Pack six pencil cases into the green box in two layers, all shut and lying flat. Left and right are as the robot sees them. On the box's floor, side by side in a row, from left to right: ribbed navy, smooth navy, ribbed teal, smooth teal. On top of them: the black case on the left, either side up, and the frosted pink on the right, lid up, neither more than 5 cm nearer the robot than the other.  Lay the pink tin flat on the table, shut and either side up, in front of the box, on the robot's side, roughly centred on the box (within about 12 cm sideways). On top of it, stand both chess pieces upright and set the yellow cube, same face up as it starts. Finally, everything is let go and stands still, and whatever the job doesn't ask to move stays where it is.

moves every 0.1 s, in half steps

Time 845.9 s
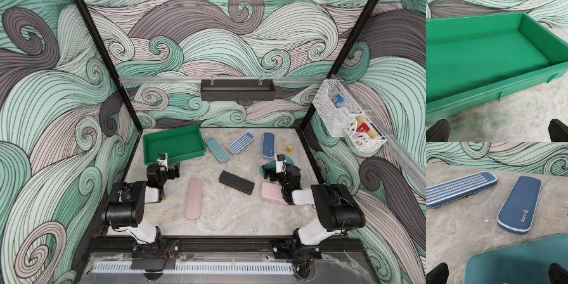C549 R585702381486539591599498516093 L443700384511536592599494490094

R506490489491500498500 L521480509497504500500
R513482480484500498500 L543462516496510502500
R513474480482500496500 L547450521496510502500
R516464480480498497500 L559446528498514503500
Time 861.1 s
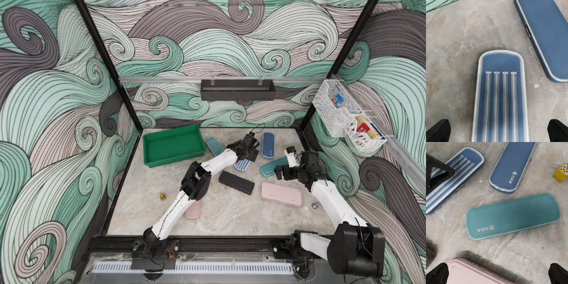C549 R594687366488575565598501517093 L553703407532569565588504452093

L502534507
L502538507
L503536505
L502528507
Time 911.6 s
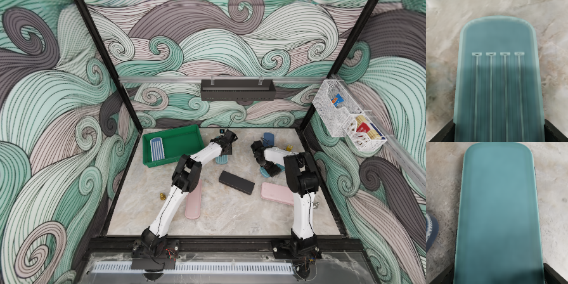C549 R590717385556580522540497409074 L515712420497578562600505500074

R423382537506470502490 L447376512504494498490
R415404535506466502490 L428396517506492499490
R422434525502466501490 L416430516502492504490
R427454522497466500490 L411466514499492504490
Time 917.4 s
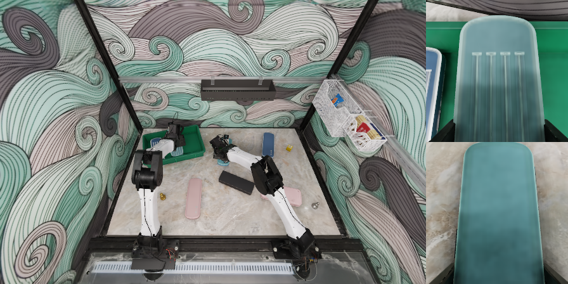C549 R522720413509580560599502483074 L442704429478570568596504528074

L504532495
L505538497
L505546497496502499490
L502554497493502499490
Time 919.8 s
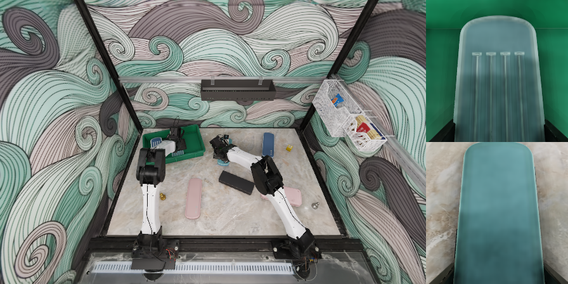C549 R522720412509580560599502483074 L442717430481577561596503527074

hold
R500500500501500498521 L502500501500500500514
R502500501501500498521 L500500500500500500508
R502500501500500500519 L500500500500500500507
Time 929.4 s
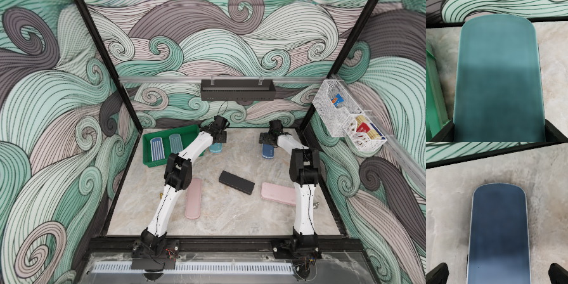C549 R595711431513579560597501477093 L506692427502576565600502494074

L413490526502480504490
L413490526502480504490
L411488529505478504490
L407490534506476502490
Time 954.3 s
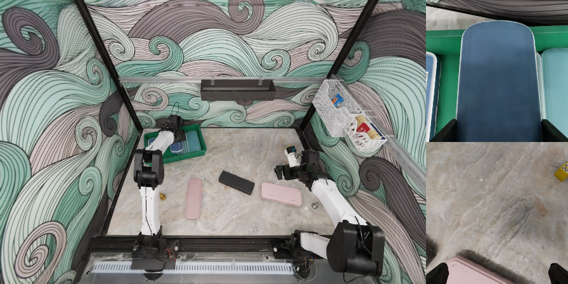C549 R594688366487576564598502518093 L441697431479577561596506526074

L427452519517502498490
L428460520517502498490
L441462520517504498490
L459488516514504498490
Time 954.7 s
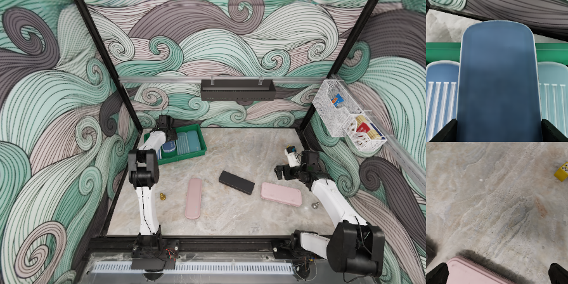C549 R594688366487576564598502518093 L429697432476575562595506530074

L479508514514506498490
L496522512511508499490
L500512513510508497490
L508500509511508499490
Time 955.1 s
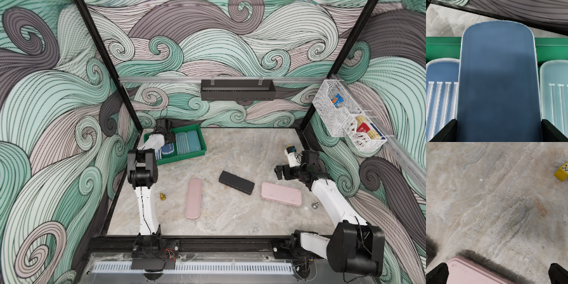C549 R594688366487576564598502518093 L427702432476574563595506530074

L510496500511508499490
L513498490508506499490
L511486493508506499490
L510484485504506498490
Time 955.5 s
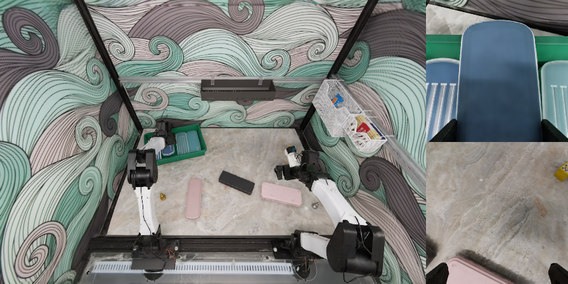C549 R594688366487576564598502518093 L428704432476571566595504530074

L510484477501506498490
L511486473500506497490
L513486470498506499490
L515486471498506499490
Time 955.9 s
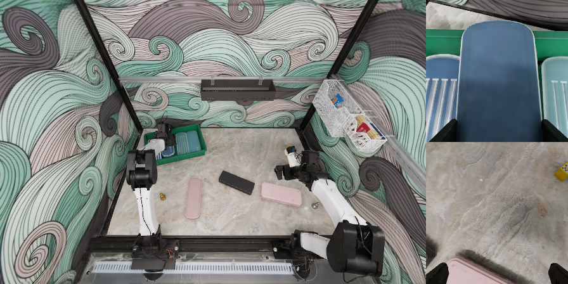C549 R594688366487576564598502518093 L428705430476571567595504530074

L513486477498506499490
L512484481498506499490
L510484485498506499490
L510484485498506499490
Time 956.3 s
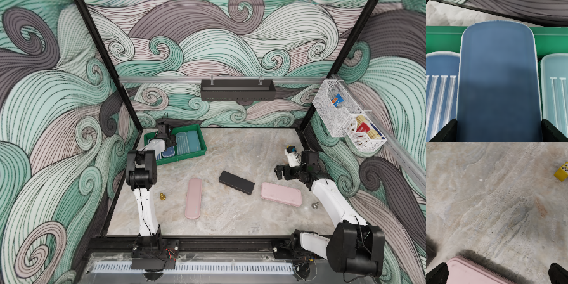C549 R594688366487576564598502518093 L428705429476570567595504530074

L510484485498506499490
L510484485498506499490
L509484489
L507484495
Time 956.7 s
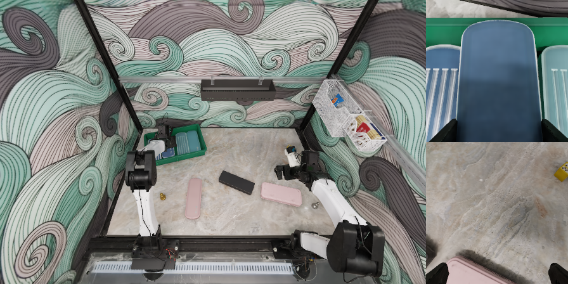C549 R594688366487576564598502518093 L429705427477572565596505529074

L505480504
L503480505
L501484506
L501490506
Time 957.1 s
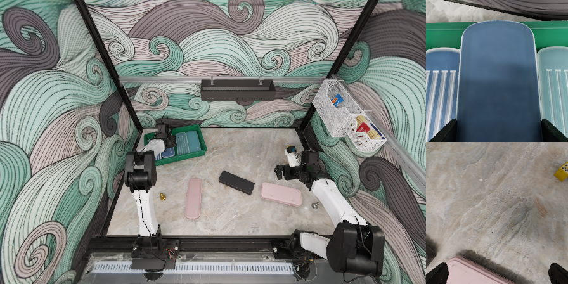C549 R594688366487576564598502518093 L429704426478572566596504527074

L498494506
L498496506
L498496506
L498496506
L498496506
L498496506
L498496506
L498496506
L499496504
L499498504
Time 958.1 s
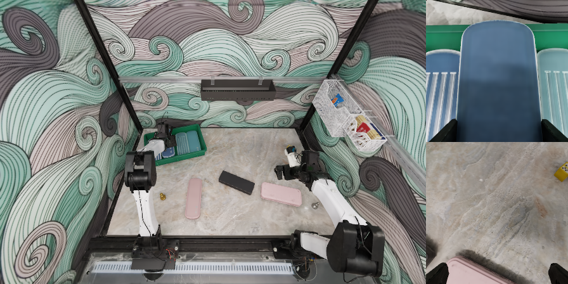C549 R594688366487576564598502518093 L429703427478571567596504527074

hold
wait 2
L504500495
L507500491
L509508489
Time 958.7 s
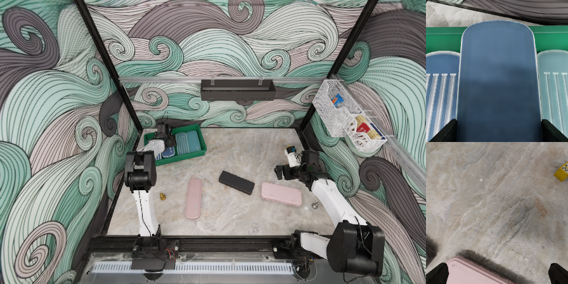C549 R594688366487576564598502518093 L429703427478571567596504527074

L508518486
L507524488
L506528489
L505534491
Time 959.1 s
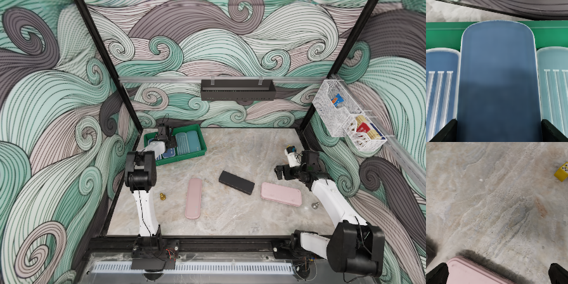C549 R594688366487576564598502518093 L430705427479570568596503527074

L505542491
L503550490493500499490
L503558490491500498490
L503558490488500499490
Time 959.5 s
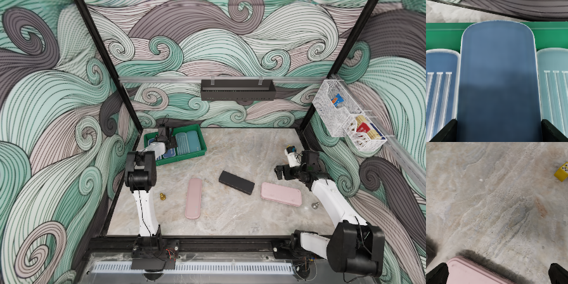C549 R594688366487576564598502518093 L430705427479569569596503527074

L501566488486500499490
L500570487482500496490
L497568490481500498490
L499558492484500498490
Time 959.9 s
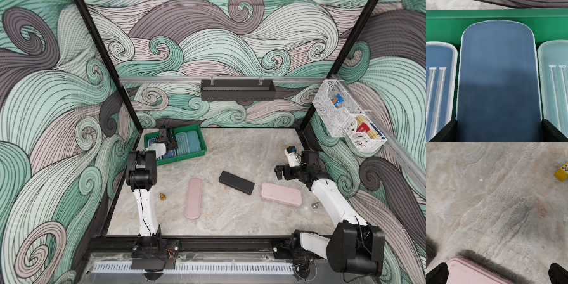C549 R594688366487576564598502518093 L430709427479571567596503526074

L499552494482500496490
L500550497482500496490
L498550499482498496490
L497548495484498498490
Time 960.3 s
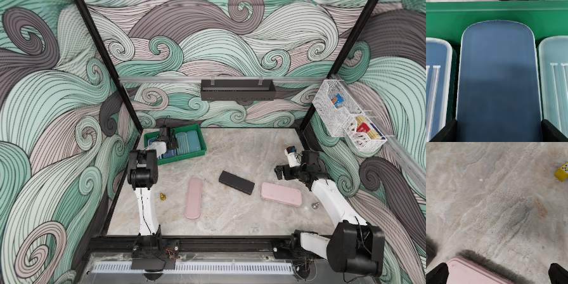C549 R594688366487576564598502518093 L431711428480573565597503526074

L495546491484498498490
L496542489487498497490
L496540489488498499490
L496540489488498499490
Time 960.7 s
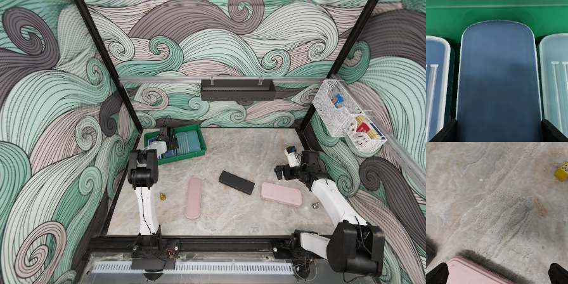C549 R594688366487576564598502518093 L431712428480574564597504525074

L495540491488498499490
L495536491488498499490
L495524491493498499490
L496510492
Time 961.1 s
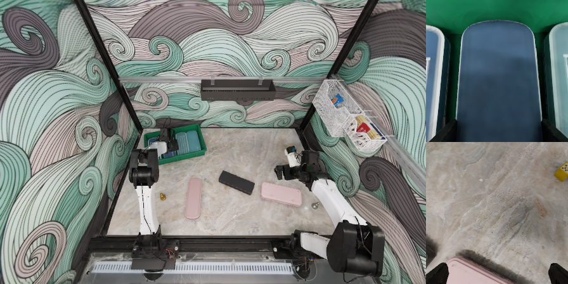C549 R594688366487576564598502518093 L430716428480576561597504526074

L498506493
L499506494
L501506493
L499504494
L499504494
L499504494
L499504494
L499504494
L499504494
L501504496
L501504496
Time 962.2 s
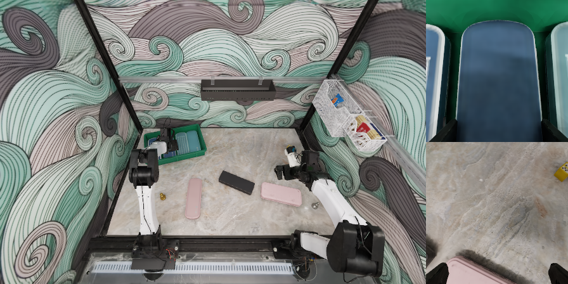C549 R594688366487576564598502518093 L430716427480577561596504526074

L501502496
L501502496
hold
hold
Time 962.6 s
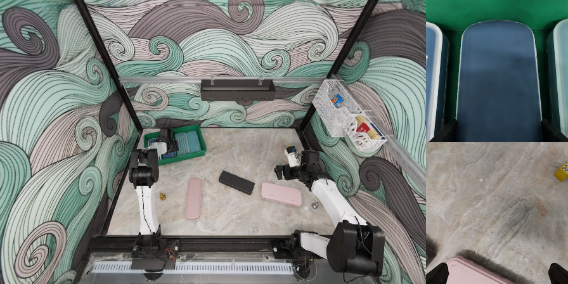C549 R594688366487576564598502518094 L430717427480578560596504526074

L500496503
L500496503
L500496503501500498514
L500496503501500498508
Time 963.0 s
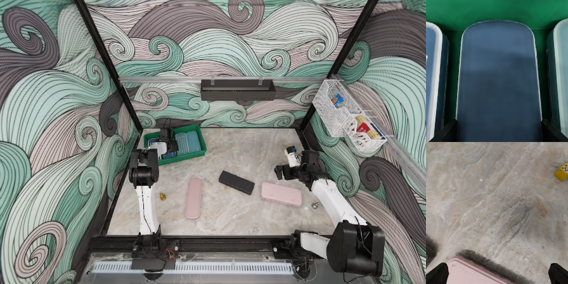C549 R594688366487576564598502518094 L430717426480578560596504526074

L500496503501500498507
L501494506
L499492507
L499492507
L499492507
L499466504
L499440502502500501500
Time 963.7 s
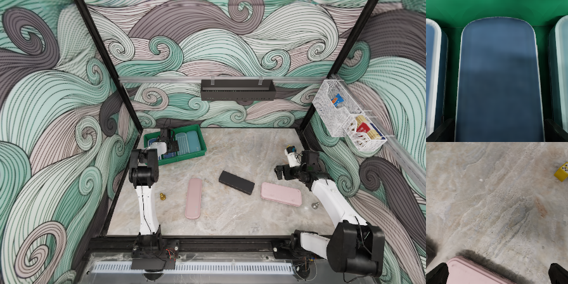C549 R594688366487576564598502518094 L430718426481579558597504526082

L505398497
L511354496
L526344470509504502511
L544358440507508501511
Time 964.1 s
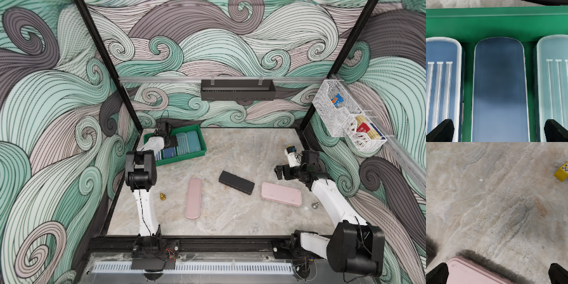C549 R594688366487576564598502518094 L431701423481578560597504526089

L554412415503510500507
L561462406497510500500
L555494411494508501500
L551502418496508502500
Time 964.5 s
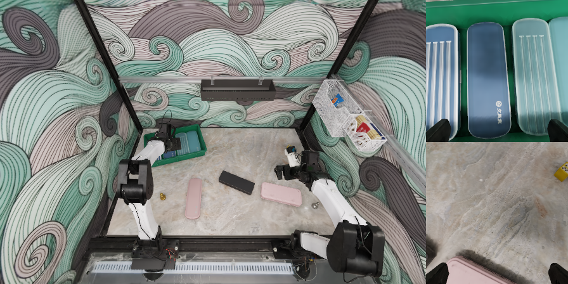C549 R594688366487576564598502518094 L439694409485579560598504520093

L548494423502506501500
L544484428504506501500
L543480432509506502500
L543480435510504503500
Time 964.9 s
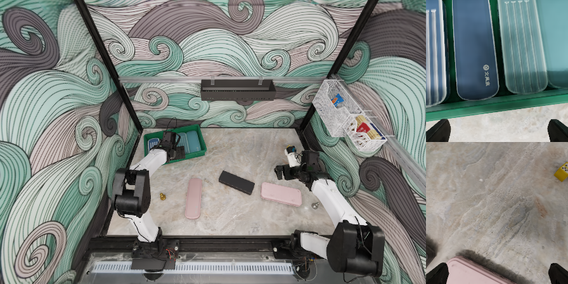C549 R594688366487576564598502518094 L447695395488580559599504515093

L543486435509504502500
L543490435509504502500
L542492434509504502500
L540492432509504502500
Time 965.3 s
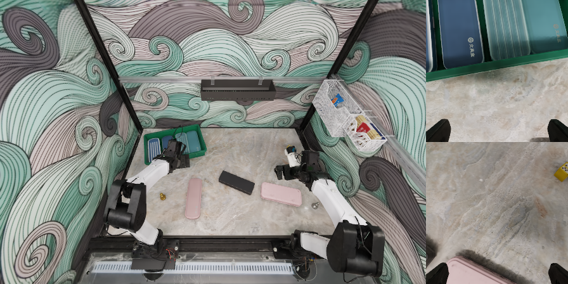C549 R594688366487576564598502518094 L454695383492580559599503510093

L540492432509504502500
L540492432509502502500
L537494433506502502500
L536498431506500502500
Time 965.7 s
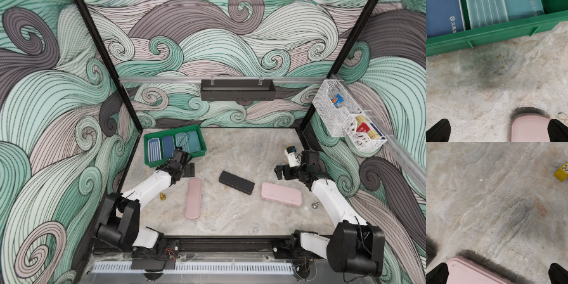C549 R594688366487576564598502518094 L462695372495579561600503505093

L534502427505500504500
L529508427502500504500
L528512425502500504500
L525514426502498504500
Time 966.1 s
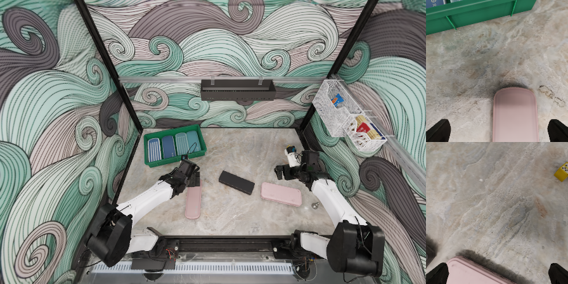C549 R594688366487576564598502518094 L470696359499578562600502500093

L520516432
L516520437502496504500
L511524447502496504500
L507526452503496505500
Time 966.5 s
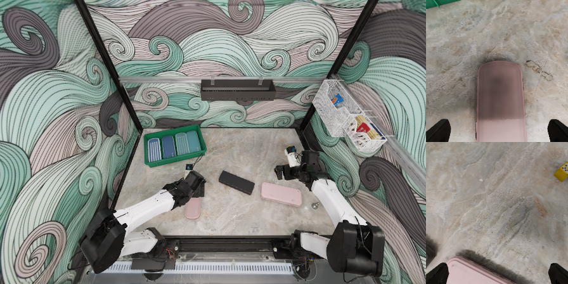C549 R594688366487576564598502518094 L475699350501578562600501497093

L504520462503496505500
L499520479505494504500
L495518491505492504500
L492518497505494504500
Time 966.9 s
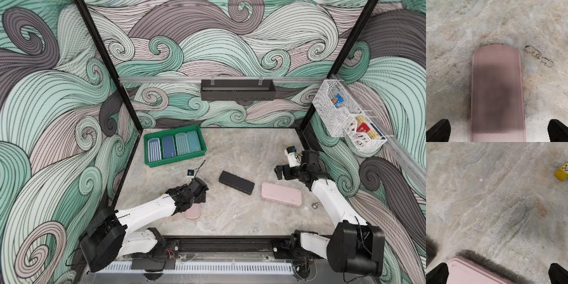C549 R594688366487576564598502518094 L477703345500579561600502497093

L496518499506496505500
L496520499506496505500
L496520499506498505500
L497520500505498504500
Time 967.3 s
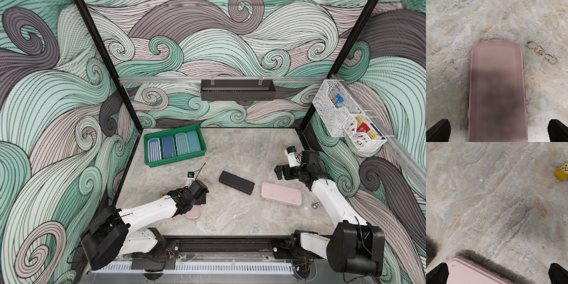C549 R594688366487576564598502518094 L477706344500579561600502497093

L498514503505498504500
L498510503505498504500
L498504503505498504500
L494504501505498504500
